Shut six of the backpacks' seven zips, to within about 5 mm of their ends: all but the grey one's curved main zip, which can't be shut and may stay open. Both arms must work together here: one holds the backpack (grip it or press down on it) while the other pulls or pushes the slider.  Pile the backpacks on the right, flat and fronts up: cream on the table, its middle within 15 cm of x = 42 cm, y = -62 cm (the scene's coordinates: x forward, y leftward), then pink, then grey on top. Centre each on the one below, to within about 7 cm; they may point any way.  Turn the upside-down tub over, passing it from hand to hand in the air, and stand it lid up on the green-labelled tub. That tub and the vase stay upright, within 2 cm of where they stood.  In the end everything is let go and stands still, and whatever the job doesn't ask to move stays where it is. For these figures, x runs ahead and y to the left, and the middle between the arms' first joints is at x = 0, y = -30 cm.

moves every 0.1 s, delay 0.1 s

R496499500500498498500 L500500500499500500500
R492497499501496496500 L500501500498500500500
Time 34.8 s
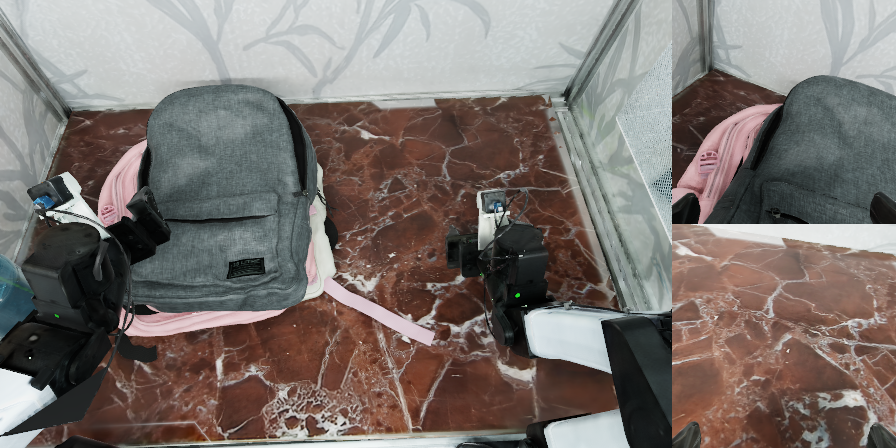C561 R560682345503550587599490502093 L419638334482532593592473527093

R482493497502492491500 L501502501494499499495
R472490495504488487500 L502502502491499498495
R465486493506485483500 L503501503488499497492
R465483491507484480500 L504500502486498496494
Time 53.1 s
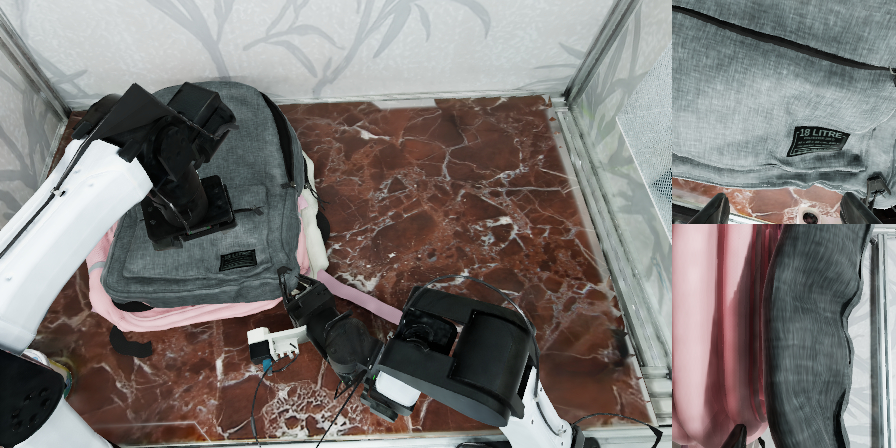C561 R478676322441504581500400505043 L445647327496599510595501533061

L453460542535505504510
L455461541534505505506
L453459539534505505511
L453459538534505505510
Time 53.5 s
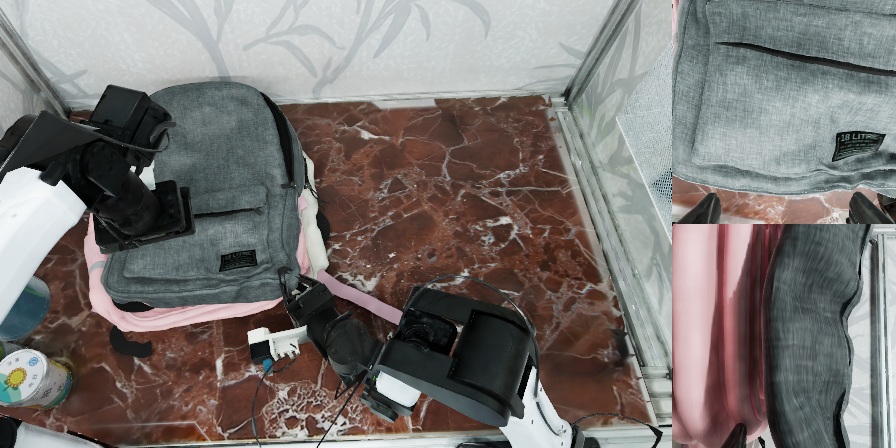C561 R478676321441504581500400505042 L433643326498598520597497522075

L454459536533505505506
L456459536532504505510
L461460537531503505510
L464462536529502506505
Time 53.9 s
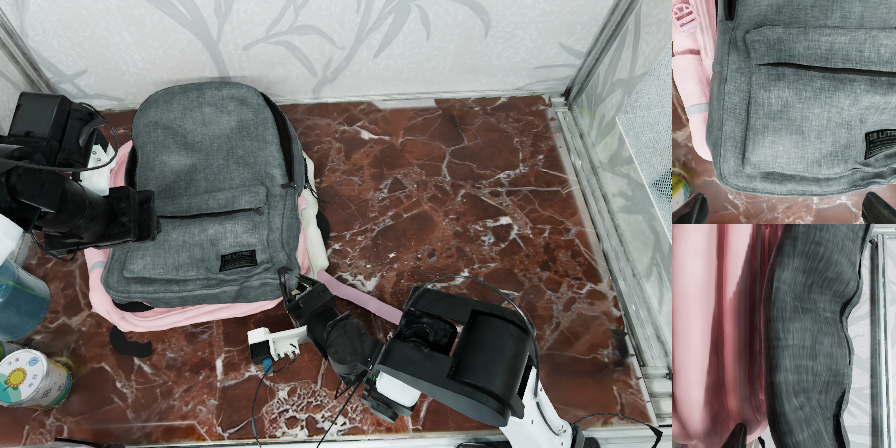C561 R478676321441504581500400505042 L422639325502596529599494513089

L467463536528501506500
L470464535527499507500
L472465535526497507500
L473466534526496507500
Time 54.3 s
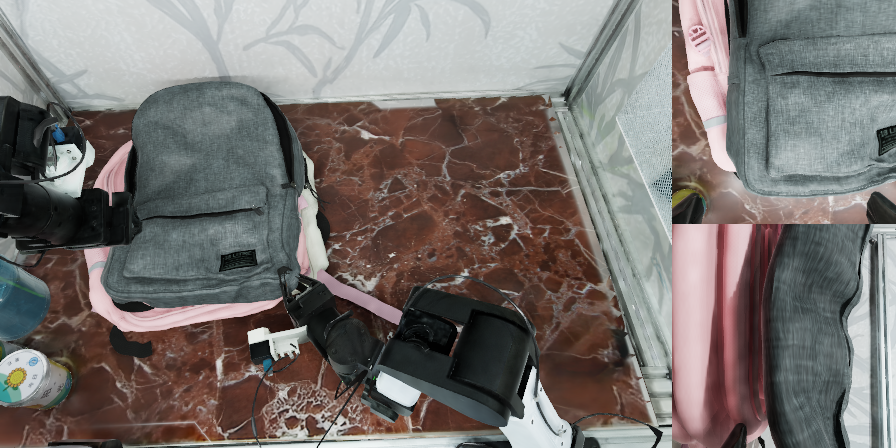C561 R478676321441504581500400505042 L418637325505594533600492505089

L473466534525495507500
L472466533525494507500
L472465533525494508500
L471465533525493508500
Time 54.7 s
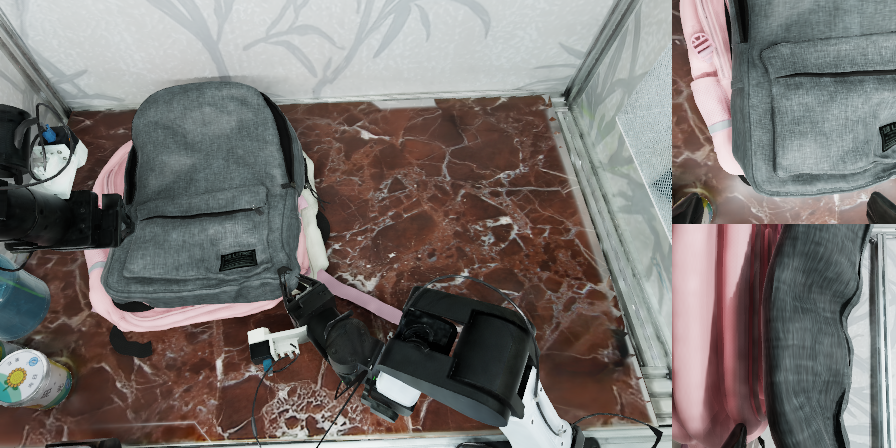C561 R478675321441504581500400505042 L416636325508593535600491502089

L473466533525492508500
L475468533524492508500
L477469533523491508500
L477469533523491508500
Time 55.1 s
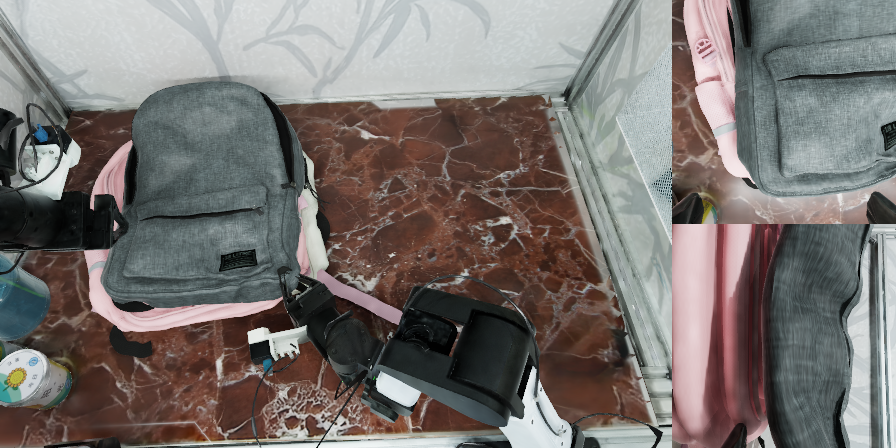C561 R478675321441503581500400505042 L415635324509593537600491500089

L477469533523490508500
L477468533523490508500
L478470532521491508500
L482475530518492507500
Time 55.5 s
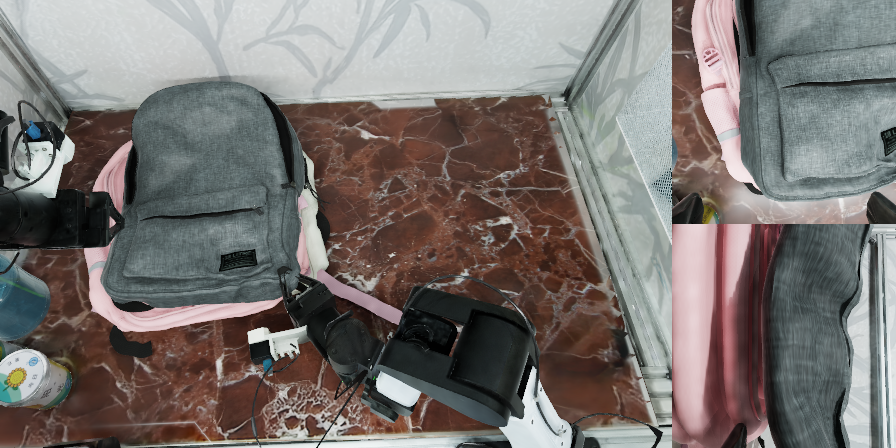C561 R478675321441503581500400504042 L413633325506590542600492501089

L485480529516494506500
L489482526514496505500
L493484522512497504500
L496486517510499502500
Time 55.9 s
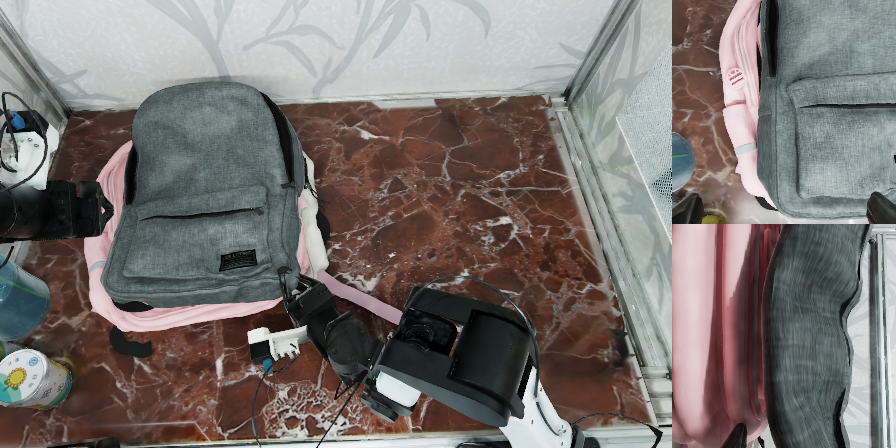C561 R478675322441503581500400504042 L410630329500587549600497506089

L499489513507500501500
L501492509505501500500
L501495505
L501499502
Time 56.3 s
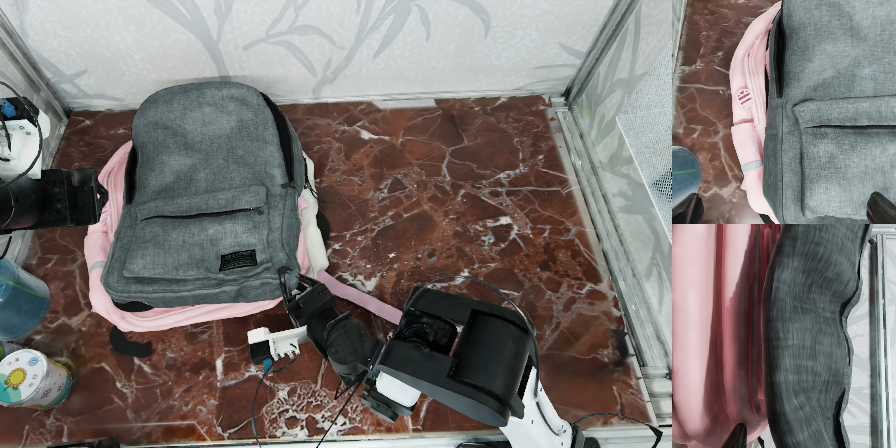C561 R478675322441503581500400504042 L409627332498584554600498507089

hold
L501501499
L502501499
L501502499
L501502499
L501502499
L501502499
L501502499
L500502499
R500495500 L500502499
R500490500501500501490 L501502499
R500477500501500503490 L500502499
R500463501502500505490
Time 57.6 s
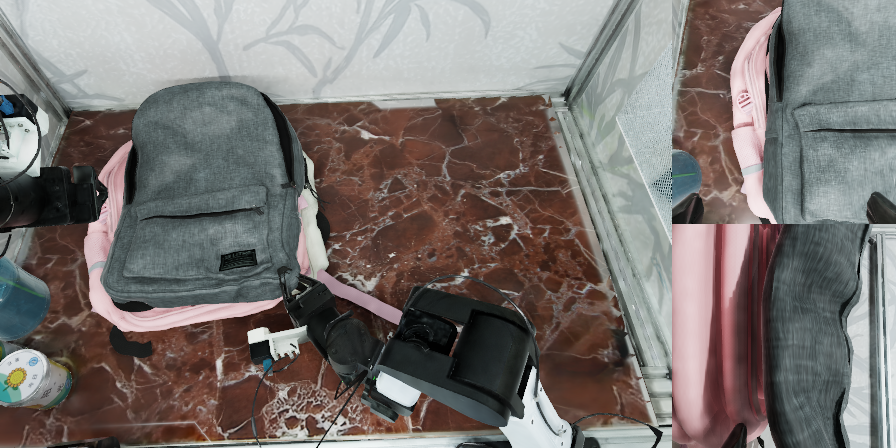C561 R478675322441504581500400505042 L409627332498584555600498507089

R503450500503501508490
R505439499505503511490
R515441494505510512490
R524442491506517513490
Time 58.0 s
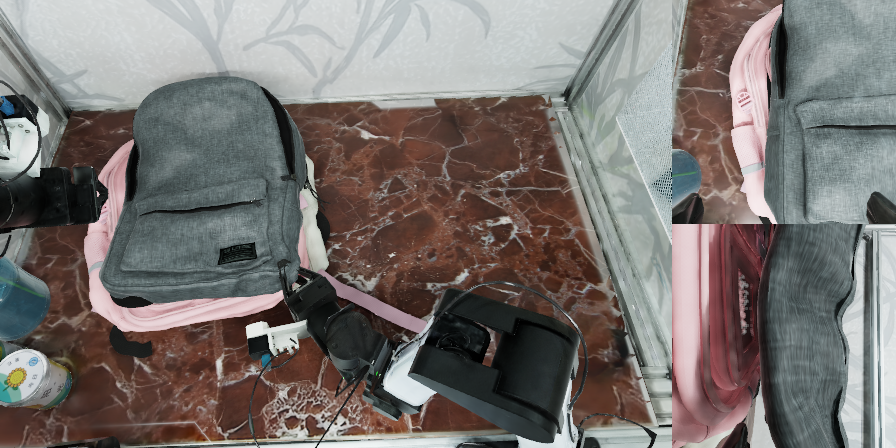C561 R480666322444503583501400504041 L409627332498584555600498507089

R532454487505522511490
R537465487504526510490
R541474488504528508490
R544478489503530507490
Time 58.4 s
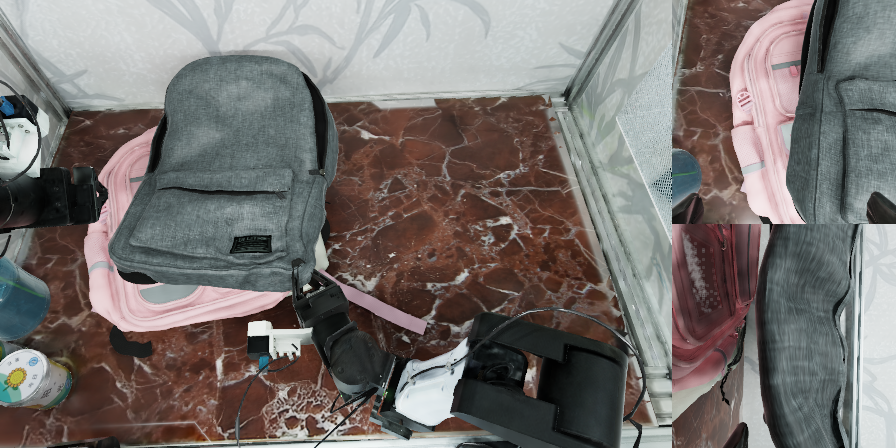C561 R488660316462500592503400501041 L409627332498584554600498507089

R547478490503530507490
R548476490504530509490
R552477495504530510490
R554481499503530509490
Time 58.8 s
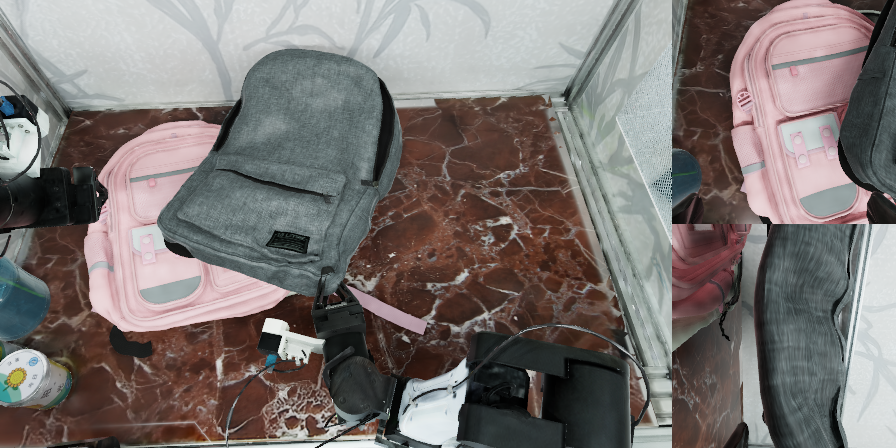C561 R500658313489497599502400497040 L409627332498584554600498507089

R554486508502526508490
R552490514502521506490
R545493518502516505490
R541494520502514505490
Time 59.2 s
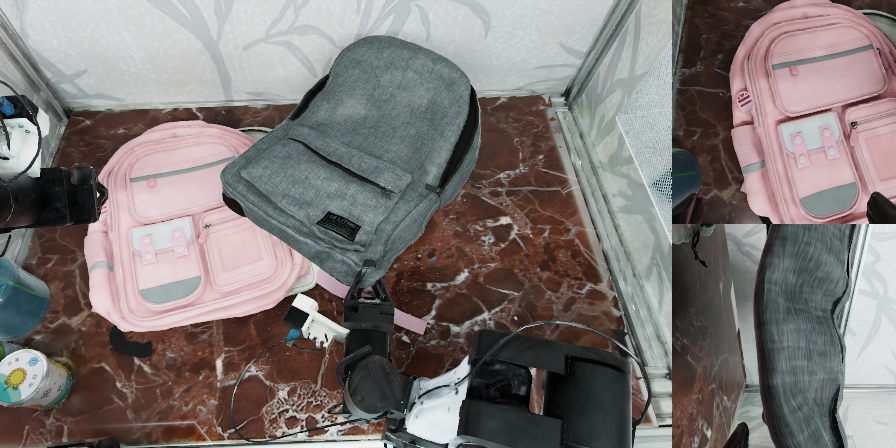C561 R516658317515496599503400495040 L409627332498584554600498507089

R536493521502511505490
R532494521502509505490
R533495522502508505490
R532497523502507504490
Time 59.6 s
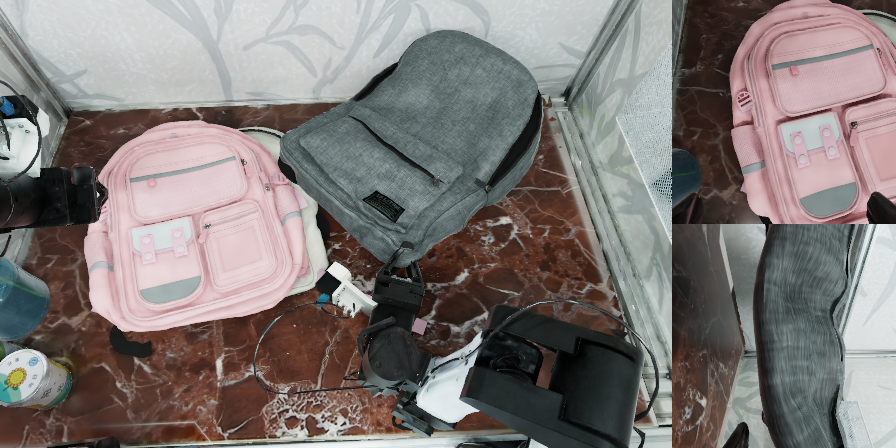C561 R528658324532496595504400495040 L409627332498584554600498507089

R528499522502505503490
R527503522501505503490
R526506523501504502490
R522508521500503502490
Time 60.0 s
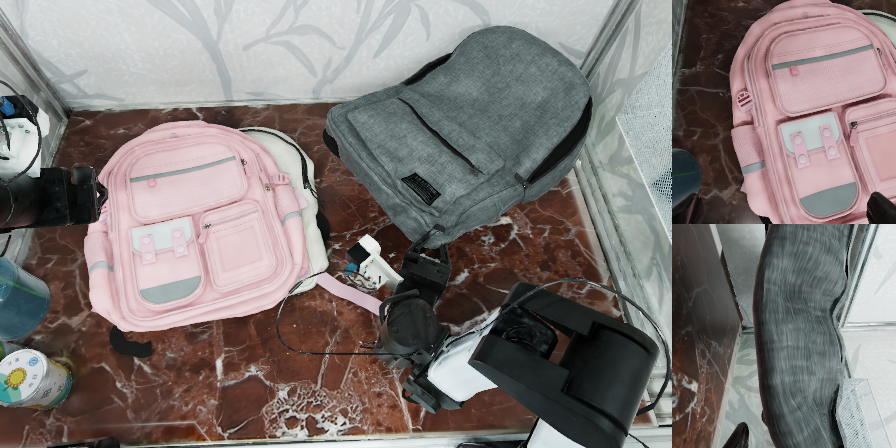C561 R540659331544496590506400493040 L409627332498584554600498507089

R522514521499503501490
R520516520500502502490
R517515519500501502490
R517511516501503503490
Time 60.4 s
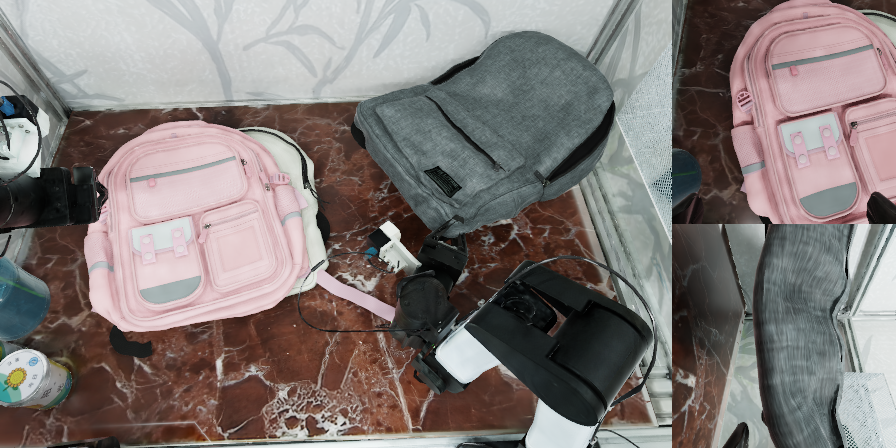C561 R548665336549499587502400498040 L409627332498584554600498507089

R514505514503503505490
R509503513504501505490
R505502513504500505490
R504500512504499505490
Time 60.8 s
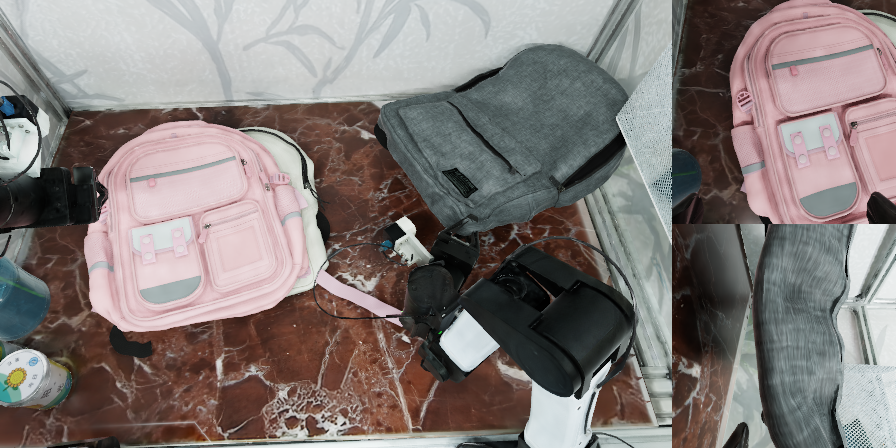C561 R554669339554501584502400499040 L409627332498584554600498507089

R502497511505499505490
R502497510505499505490
R502498509504500504490
R502497509505500504490
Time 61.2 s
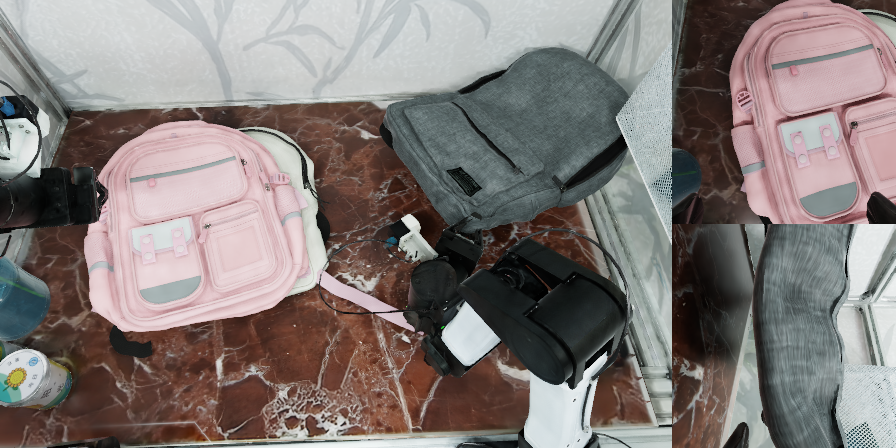C561 R556671340555501584503400500040 L409627332498584554600498507089

R502496509505500505490
R500495508505499504490
R498493506506499505490
R497493506505498504490
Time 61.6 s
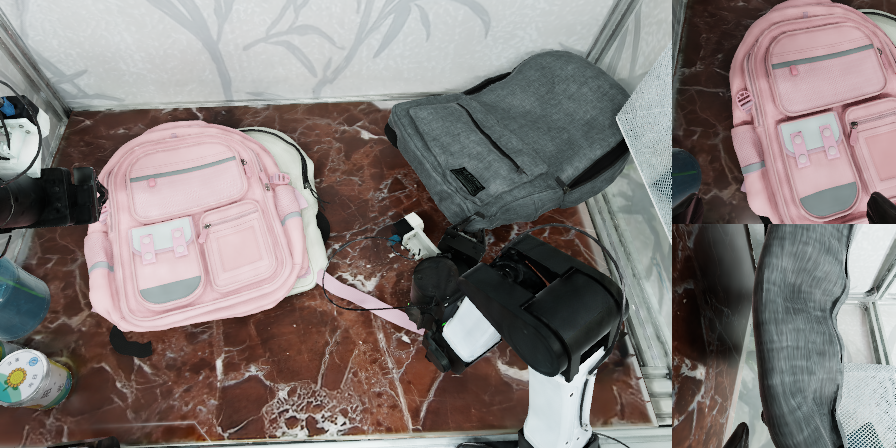C561 R557672341556502583503400500040 L409628332498584554600498507089

R496492506506498504490
R496492506506498504490
R497492505506499504490
R497491504506499504490
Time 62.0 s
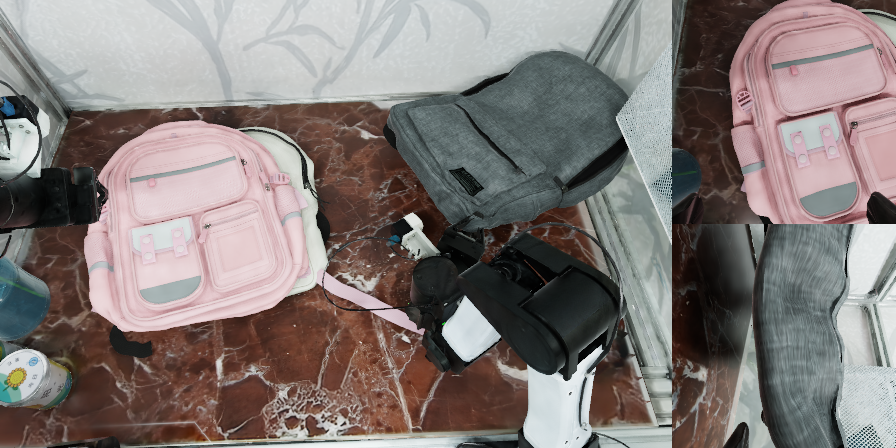C561 R557672342555502583503400500040 L409628332498584554600498507089

R498491503506499504490
R500491502505500504490
R500492501505500504490
R500492500505500504490
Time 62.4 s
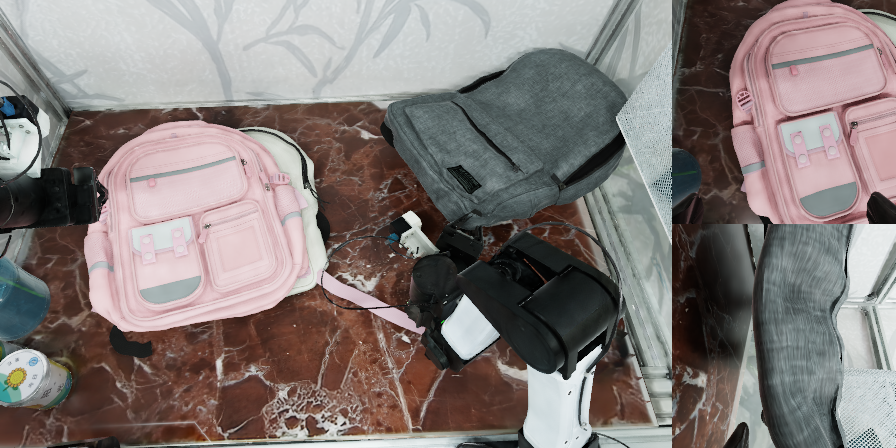C561 R556672343555502584504400499040 L409628332498584554600498507089

R500492500504500503490
R500492500504500503490
R500492500504500502490
R500493500504500502490
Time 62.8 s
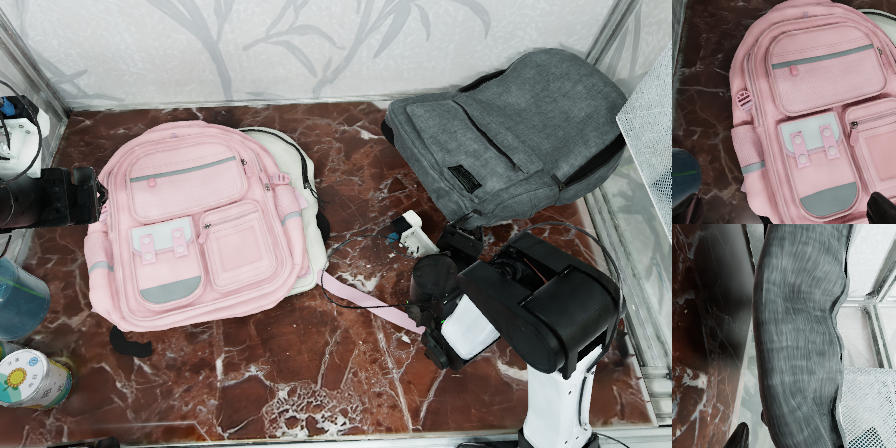C561 R556672343555502584505400499040 L409628332498584554600498507089

R500493500504500502490
R500493500504500502490
R500493500504500502490
R500493500504500502490
R500493500504500502490
R500496500503500502490
R501499501
R503508501500500501490
R505517502498500501490
R506525503496500501490
R506533503495500500490
R503529503495499500490
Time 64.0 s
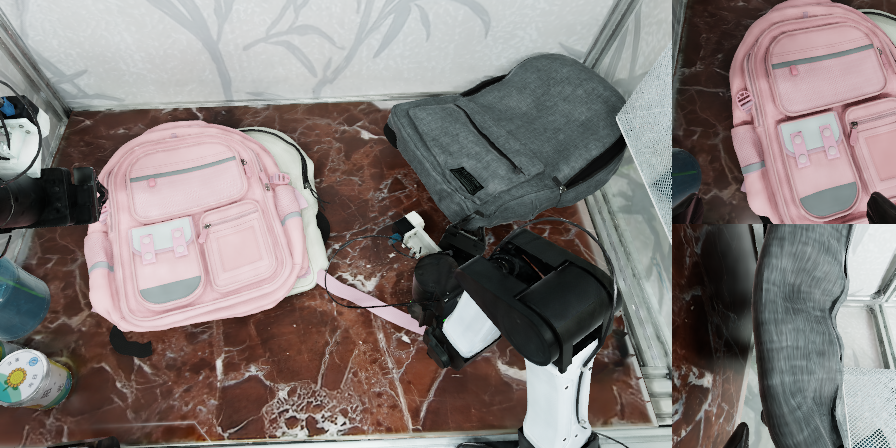C561 R558676343555504583504400502040 L409628332498584554600498507089

R502523502497499501490
R500514502497497503490
R500514501494496504490
R499518501489493506509
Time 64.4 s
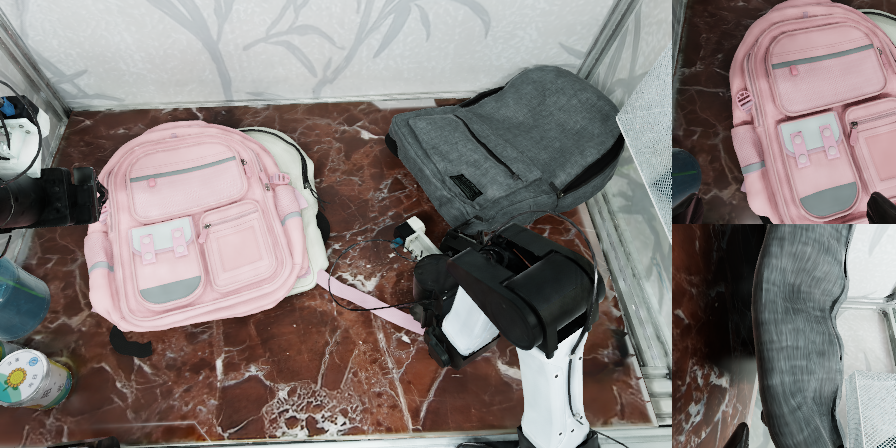C561 R559679344555506584506400503040 L409628332498584554600498507089

R498523499484490506500
R499531497477488504523
R500544494471487502522
R500553490465487500530
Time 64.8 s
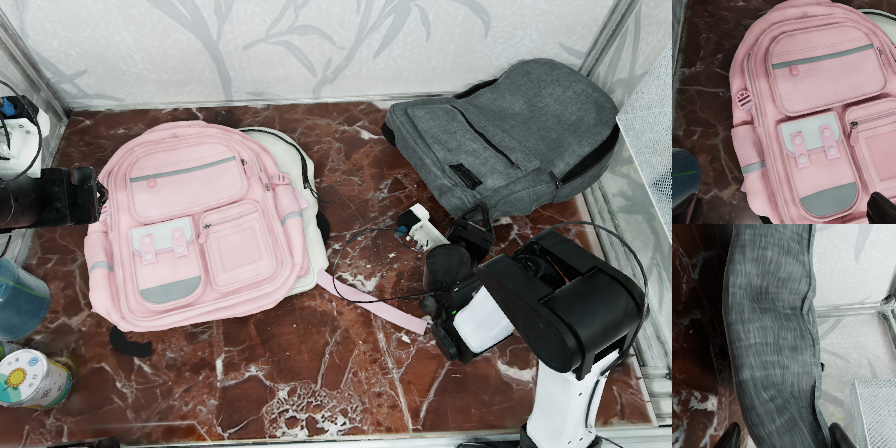C561 R559673348545509589519402500062 L409628332498584554600498507089

R499559485461488499518
R499558480458491500519
R499557476456493500510
R496555467459496499509
